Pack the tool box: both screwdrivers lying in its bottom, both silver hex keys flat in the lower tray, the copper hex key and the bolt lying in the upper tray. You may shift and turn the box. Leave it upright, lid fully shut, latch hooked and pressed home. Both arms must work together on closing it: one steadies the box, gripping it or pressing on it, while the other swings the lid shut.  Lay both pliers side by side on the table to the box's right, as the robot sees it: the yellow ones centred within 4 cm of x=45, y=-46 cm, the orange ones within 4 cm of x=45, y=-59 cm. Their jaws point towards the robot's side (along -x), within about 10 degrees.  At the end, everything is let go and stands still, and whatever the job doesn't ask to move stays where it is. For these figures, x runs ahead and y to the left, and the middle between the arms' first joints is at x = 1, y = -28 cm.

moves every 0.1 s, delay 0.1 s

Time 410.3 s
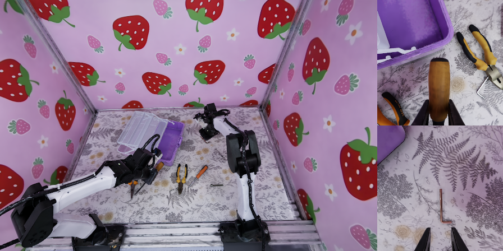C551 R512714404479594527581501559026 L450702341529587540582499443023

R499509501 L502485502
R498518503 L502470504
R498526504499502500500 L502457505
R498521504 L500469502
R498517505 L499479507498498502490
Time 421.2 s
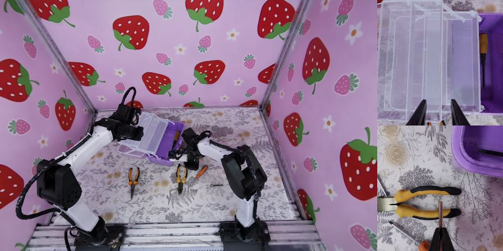C551 R480715354468595500504502600004 L427682382513586549597499476031

R473494475501482502497 L474500494504502499500
R471495475500481501497 L473500494505503499500
R477496480500484501497 L480501494503503499500
R472497479499482501497 L474501493503503499500
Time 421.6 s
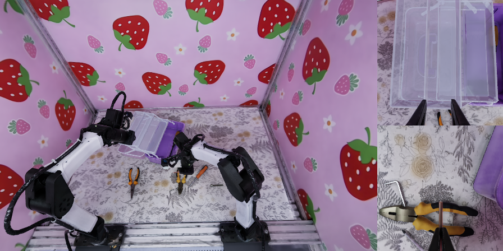C551 R471715346467594496486500599004 L416684378512586550597500477031

R471500477499482500497 L474501493504504499500
R476499482499485500497 L480503492503504499500
R472499477498483500497 L475502492503503499500
R471499476498481499497 L474501493504504499500
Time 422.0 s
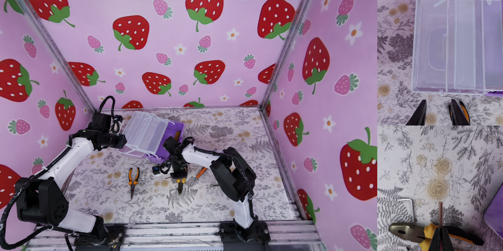C551 R462716340468594491471499596004 L407684374512585551597500477031

R477499482498485499497 L480502494503504499500
R479504478498485499497 L477502493503503499500
R484508480498487499497 L481502494504504499500
R483510483498487499497 L481504492503505499500
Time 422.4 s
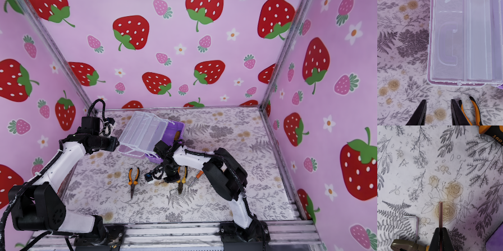C551 R455718335470594486457499590004 L399685371513584552597499477031

R486506486498490500497 L486501496503504499500
R491506491498493500497 L490500499503504499500
R496506495499496501497 L493501499503504499500
R496508496499497501497 L491502497502503499500
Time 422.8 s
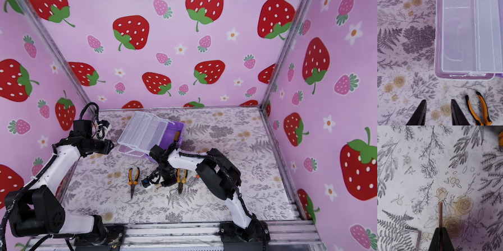C551 R451721332472594484451500587004 L393686369513584553597499477031

R497509496499497500497 L492501498503503499500
R499510494498497499497 L493501499503503499500
R500511492498497499497 L494502499502503499500
R500511492498497499497 L494501499502503499500
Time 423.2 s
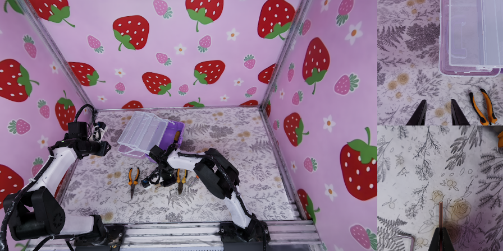C551 R450723332471594484450499587004 L390686367513584553597499477031

R501511491498497499497 L495501499502503499500
R502510491497498499497 L497501499502503499500
R502507491497498498497 L500501500502503499500
R502505491497498498497 L502501501502503499500
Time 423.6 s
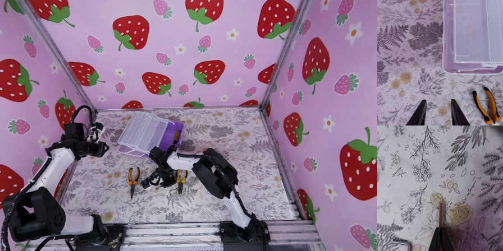C551 R450725332470594484449498586004 L388686367513583554597500476031

R502503492497498499497 L502501502501502498500
R502503492497498499497 L502501502
R502502492497498499497 L502501502
R503502493498498498497 L501501502
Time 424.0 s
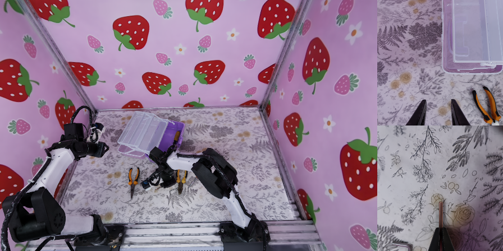C551 R449725332470594484449499586004 L388686366515583554597499475031

R503502494 L501502502
R503502496 L500501501
R502501498 L500502501
hold
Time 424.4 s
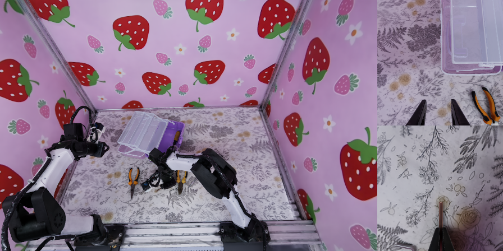C551 R450726330472594482448501585004 L388686367516582555597499474031

L500502500
hold
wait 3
R499499501500501501514
R499499501500501501508
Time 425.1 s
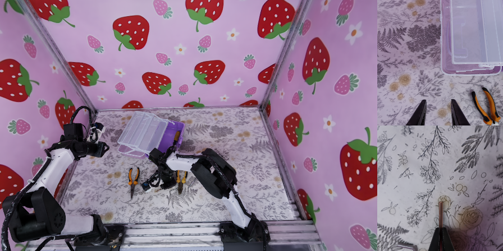C551 R450726330472594482448501585005 L388686367516582555597499474031

R500499501500501501505
hold
hold
hold
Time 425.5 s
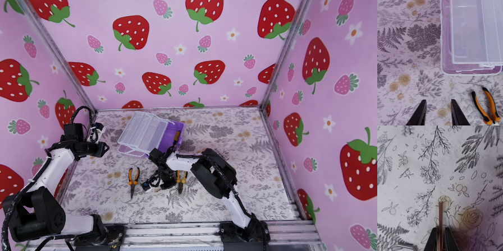C551 R450726330472594481447501585011 L388686367516582555597498474031

hold
L512505492499504501500
L524510485498508502500
L523509485498508502500
R500485501 L527504484500510504500
R501471500 L527502483500510505500
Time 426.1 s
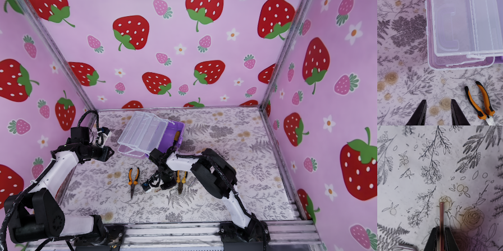C551 R450727330472594481447501585011 L396691363520585549594497467031

R501469500 L521502485500508504500
R511465508503497499500 L523504484500509504500
R522467514505495498500 L524506482499509504500
R523475513505495497500 L520505484499507504500
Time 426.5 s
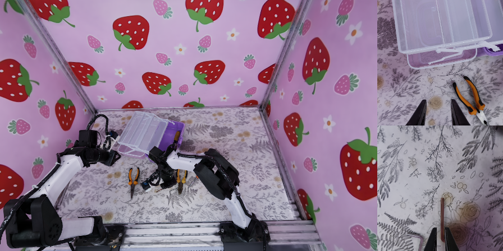C551 R453720330473594480446502584011 L404694357524586545590498457031

R531482516507494495500 L524504483500509504500
R536487517508492494500 L525505482499509505500
R532491514507492494500 L519505484499507504500
R538493515508492492500 L523505484499508504500
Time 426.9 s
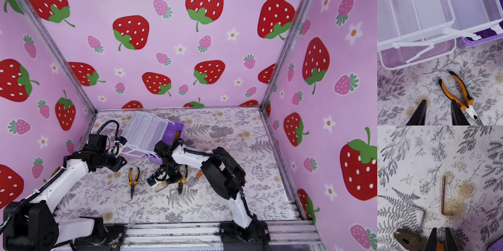C551 R461717334476596483443501582011 L414697351527588540584499445031

R541494515508491491500 L524507482499507504500
R536495512507492492500 L518505485499505504500
R539494514508492492505 L522506484499506503500
R542494516508491491505 L524506484499506503500
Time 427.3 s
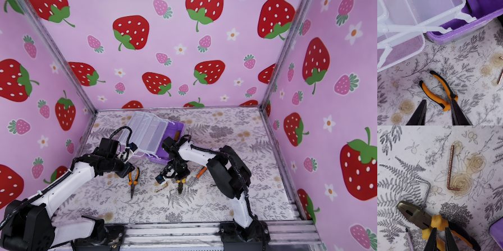C551 R470717338481597486439500579013 L422700346529589534577500437031

R536494512507491492500 L518506486499504503500
R539493515507491491506 L523506485499506503500
R542494514507490491506 L524507485499506503500
R536494511506491491500 L519507488499504503500
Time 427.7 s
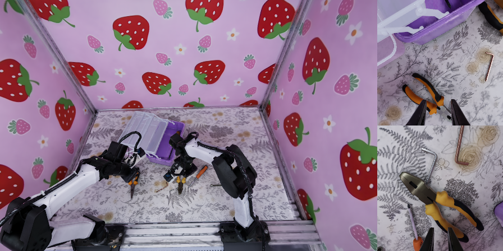C551 R479717342486599490434499575021 L430703340530591530570500429031

R541494513507491491506 L523510485498505503495
R542494514507490490506 L524512485498505503495
R537494510506491491500 L519509488499504503500
R538494512506491490523 L521509487499505503500
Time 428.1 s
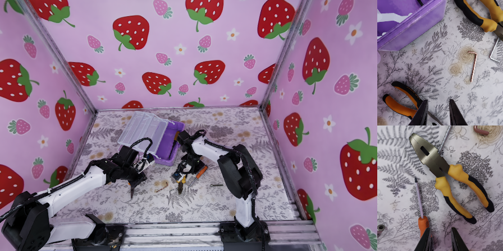C551 R490716347492600495430498571032 L440706334531592523561499421027

R537494511506491490523 L519508489499504503500
R537494510506491490513 L520508489499504503500
R530494507505493492500 L514505493
R520494504503495493500 L511502497501501501500
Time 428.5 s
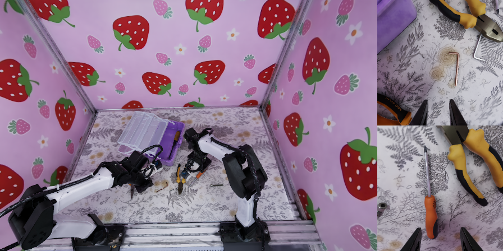C551 R498716349496600498426499568050 L445710329530594518556498417027

R512495501502496494500 L510501498501500501500
R510496500502497495500 L511501497501501502500
R510496500501498495500 L511501497500501502500
R509496500501498495500 L509499500
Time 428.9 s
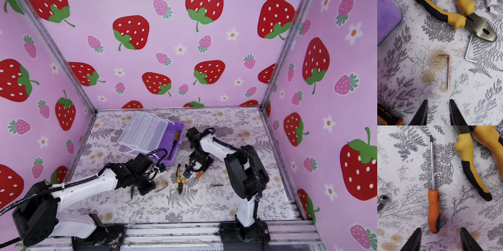C551 R499716350498600499425499566050 L448711327530594516553498415027

R508496500501498496500 L509497502501500500500
R506496500 L510495502
R503496501 L511495502502501500500
R501498501 L510495502
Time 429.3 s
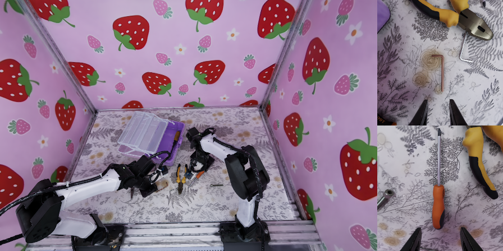C551 R501715349501600500423501564050 L450713325529595514551497414027

L508494505
L506492507503498499500
L505491508503498499500
L505491507503498499500
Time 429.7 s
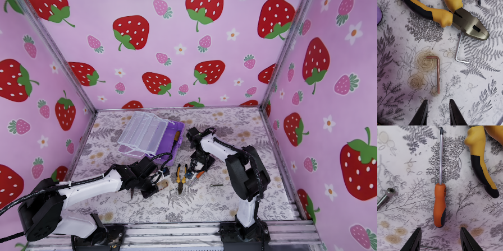C551 R501715349502600500423501564050 L451714325529595513550497413027

L504491507503498500500
L503493506
L501496503
hold
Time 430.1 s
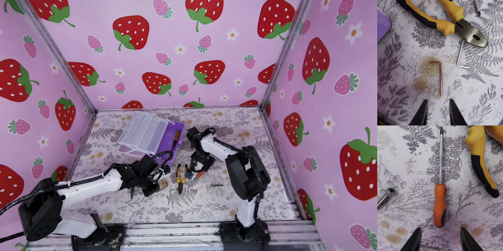C551 R501715349502600500423501564050 L452711327530594517551499414027

L498500499
L499500498
hold
hold
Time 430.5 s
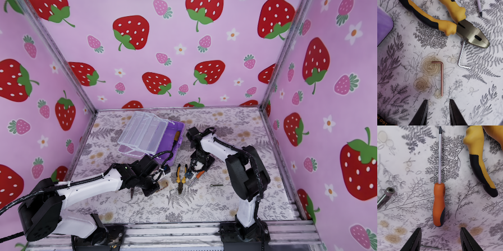C551 R501715350501600500423501564050 L452711327529594517551499414027

hold
hold
hold
hold
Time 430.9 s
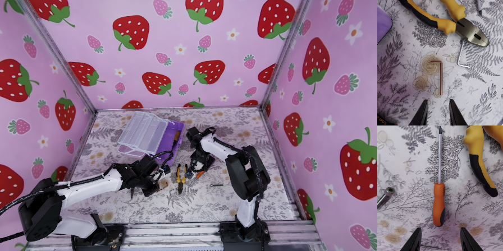C551 R501715350501600501423501564050 L452711326529594516551499414027

R501506500500502500500 L502505498
R503511501499503500500 L504510495499501499500
R503520500 L505517496
R503529498 L504524498
R502535495 L502531499
R502536495 L502533499
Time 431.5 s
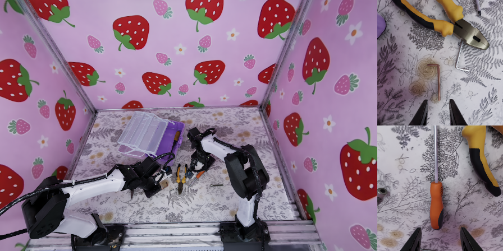C551 R502720351501600501424501566050 L453716326529595516551499414027

R501528497 L503527500
R500521497 L504520500
R500514497 L503513500
R501510496 L502510499
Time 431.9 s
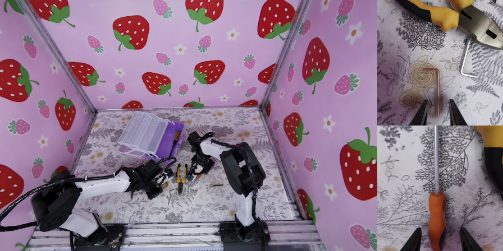C551 R501725352501600502425500566050 L454721327529594516551499414027

R502509494 L499510497
R503509492 L498510496
R503509492497500499500 L497509495
R503509492497500499500 L496509495
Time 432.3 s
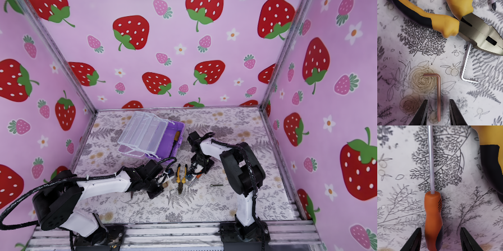C551 R501725352501600502425499566050 L455722327530594517551499414027

R503508493 L496509494
R501505495 L496509494
R500502498500500500460 L497507495
R500500500500500500460 L499504498
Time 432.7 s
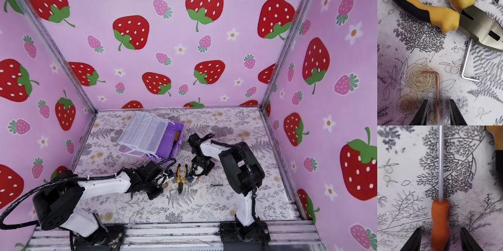C551 R502728350502600500425501566032 L454723326529594516551499414027

R500500500500500500468 L500502499
R500500500500500500478 L499502498
R500500500500500500478 L499502498
R500500500500500500478 L499502498
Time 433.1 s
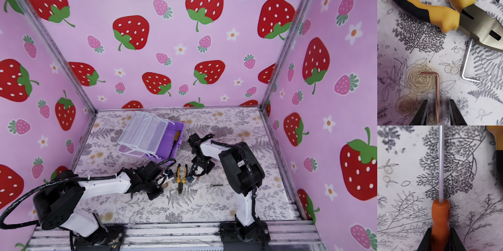C551 R502728350502600500425501566023 L455723326530594517551499414027

L499502498
L498502498
L498502498499500501473
L499502498499500501473
L498502497499500501490
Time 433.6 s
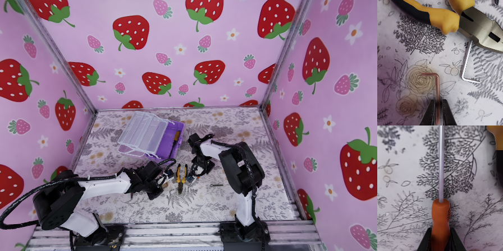C551 R502728350502600500425501566023 L455723327531594517551499414003

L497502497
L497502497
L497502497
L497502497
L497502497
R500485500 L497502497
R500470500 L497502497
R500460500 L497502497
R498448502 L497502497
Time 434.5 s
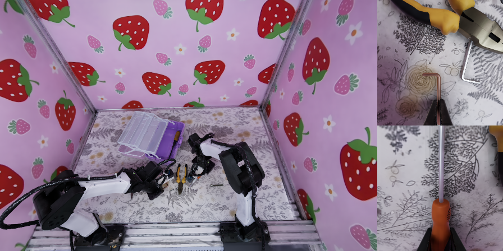C551 R502725349503600498425504566022 L455723327531594517551499414003

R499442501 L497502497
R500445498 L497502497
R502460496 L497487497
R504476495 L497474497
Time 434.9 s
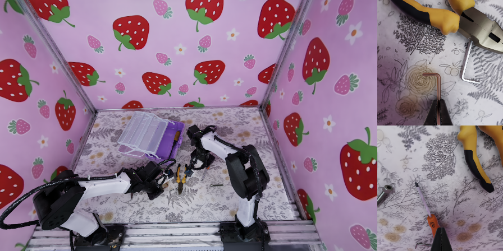C551 R501711351501600500425501566000 L454723326530594516551499414003

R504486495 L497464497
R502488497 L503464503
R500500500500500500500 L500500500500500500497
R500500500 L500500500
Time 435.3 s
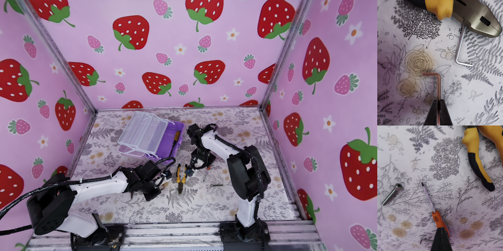C551 R502710349502600497425504566000 L452719323526596512551497414003

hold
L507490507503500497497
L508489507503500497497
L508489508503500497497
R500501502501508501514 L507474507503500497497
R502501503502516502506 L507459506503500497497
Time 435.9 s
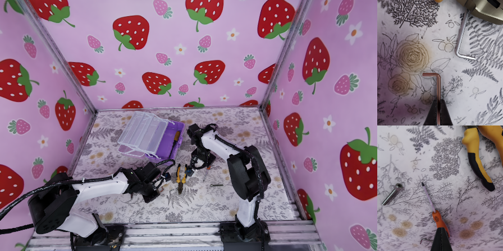C551 R502711350502600498426503567002 L449722321523597509551496414003

R502501502501514502500 L508460507503500496497
R503500503502518503500 L508453508504500495497
R502500504502521504505 L505452506503500497497
R501500503502517504505 L504460505503500498497
